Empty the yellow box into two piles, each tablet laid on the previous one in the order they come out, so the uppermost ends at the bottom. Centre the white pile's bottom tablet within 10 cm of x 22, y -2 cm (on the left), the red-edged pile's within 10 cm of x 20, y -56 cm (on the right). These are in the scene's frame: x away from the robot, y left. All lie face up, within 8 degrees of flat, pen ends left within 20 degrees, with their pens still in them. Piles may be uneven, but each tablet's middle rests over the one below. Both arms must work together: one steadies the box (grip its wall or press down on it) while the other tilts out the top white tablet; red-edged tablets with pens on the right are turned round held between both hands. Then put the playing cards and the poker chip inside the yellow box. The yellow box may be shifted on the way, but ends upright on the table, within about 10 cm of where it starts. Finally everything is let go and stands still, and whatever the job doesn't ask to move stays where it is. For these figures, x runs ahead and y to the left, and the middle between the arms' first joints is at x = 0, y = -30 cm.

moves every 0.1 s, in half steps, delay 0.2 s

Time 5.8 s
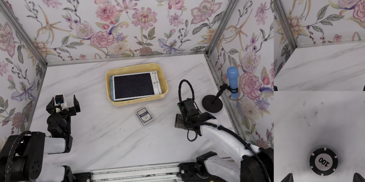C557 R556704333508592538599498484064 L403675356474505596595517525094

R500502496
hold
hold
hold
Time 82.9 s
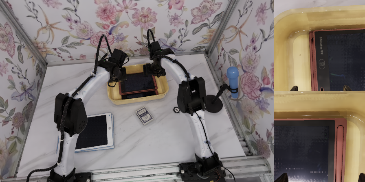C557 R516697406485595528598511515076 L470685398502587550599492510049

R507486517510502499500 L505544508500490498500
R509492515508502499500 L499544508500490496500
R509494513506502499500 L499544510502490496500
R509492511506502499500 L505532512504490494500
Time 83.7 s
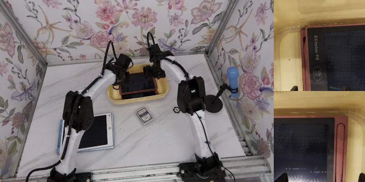C557 R516700406485595528598511515076 L472696398500589546599495509049

R509492513506502499500 L505524516504490494500
R509490513506502499500 L505518516504490494500
R509490513506502499500 L503518514504490494500
R509490513506502499500 L503518514504490494500
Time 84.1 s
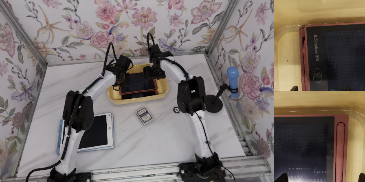C557 R516700406485595528598511515076 L472698398500589546599495509049

R509492513506502499500 L503518514504490494500
R509492513506502499500 L503516514504490494500
R509492511506502499500 L503514514504490494500
R509492507 L501516510502492496500
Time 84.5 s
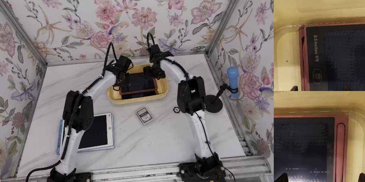C557 R516700406485595528598511515076 L472698398501588547599494510049

R508492505 L499516506500494498500
R504488504 L498514502
R502486504 L498506502
R500488502
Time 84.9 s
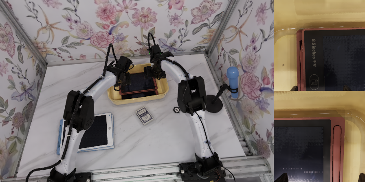C557 R517701407485595529598511515076 L473700399501588548599492513049

R500490502 L498496502
R498494502 L498496502
L500496502
hold
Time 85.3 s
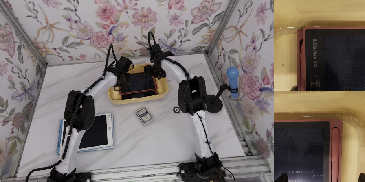C557 R517699407485594531598511515076 L472700399501588548599492513049

hold
L500496500
L500496500
L500496500
L500496500
L500496500
L500496500
L500496500
L500496500
R500504498 L500496500
R500506498 L500496500
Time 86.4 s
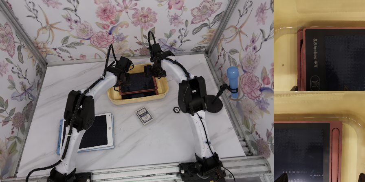C557 R517698407485594531598511515076 L472701399500588548599492514049

R500506498 L500496500
R502506498 L500502500
R502506498 L500508500
R500506498 L500514500
R500506498 L498520500
R500506498 L498526500
R500506498 L498532498
R500504498 L498532498
R500504498 L498534498
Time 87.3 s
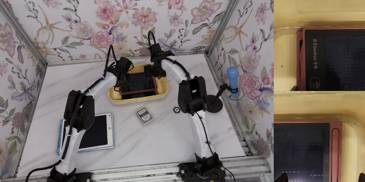C557 R517698407485594531598511515076 L472702400501588548599492514049

R500504498 L498534498
R500504498 L498530498
R500504498 L498526498
R500504498 L498526496
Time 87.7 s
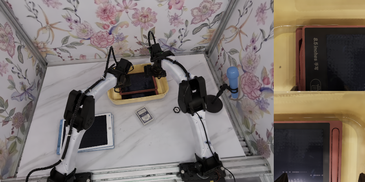C557 R517698407485594531598511515076 L472703400501587548599491514049

R500504498 L496526496
R500504498 L496524496
R500504498 L496522496
R502504498 L498520496
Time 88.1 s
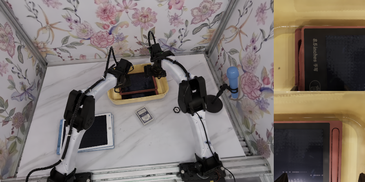C557 R517698407485594531598511515076 L472704400501587549599491514049

R502504498 L499518494
R500504498 L497518492
L500500500500500500500
L500500500
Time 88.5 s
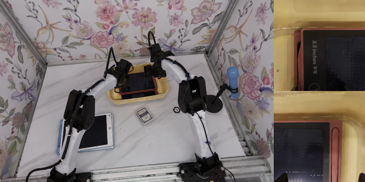C557 R517699407485594531598510515076 L473704401502586550599490513049

hold
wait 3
R500510502 L506502497
R500518500 L514502495
R500526500 L523502494494500501500
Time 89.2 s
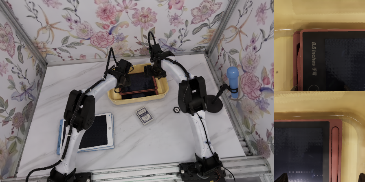C557 R517699407485594530598510515076 L473704401502586551599490513049

R500526502 L529502492494500501500
R497520508 L523504490494500501500
R497514510 L519504484
R497510510 L517504483
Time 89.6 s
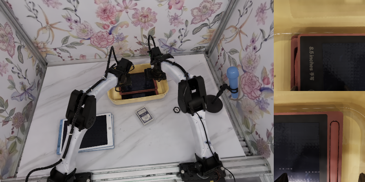C557 R518704405486595528598510515076 L473704402501587550599491514049

R499514506 L517504483
R499514506 L517504483
R502518502 L517504485
R504520496 L517504485
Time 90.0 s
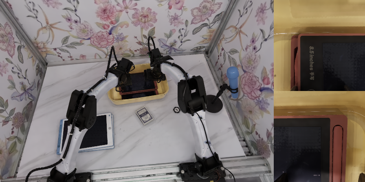C557 R517706407484594531598511515076 L473704402500587550599492514050

R506520495 L515504487
R509520491494502496500 L515504489
R509520489494502496500 L513504491
R509520489494502496500 L513504493
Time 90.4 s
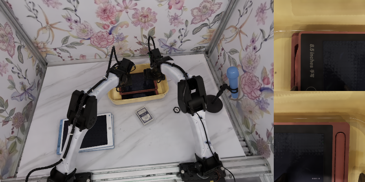C557 R516706408483593533598512516076 L473704401498587550599493515050

R509520489494502496500 L511504493
R509518489492502495500 L511504493
R509520489492502495500 L510504495
R509518487492502495500 L510504495
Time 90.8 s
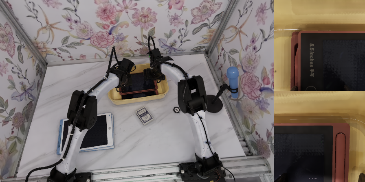C557 R516706408483593533598512516076 L474704401498587549599493516050

R509518489492502495500 L510502495
R509518489492502495500 L508502495
R509518489494500496500 L508504497
R507516491494500496500 L510504495
R489508487494498501500 L532496499501508488500
R471502483494496505500 L554488503504512478500
R453500482495492510500 L570482502507516466500
R439496481495488516500 L586476503510520457500
R435494480494486518500 L578472503512518451500
R431490480494484522500 L570468502511518447500
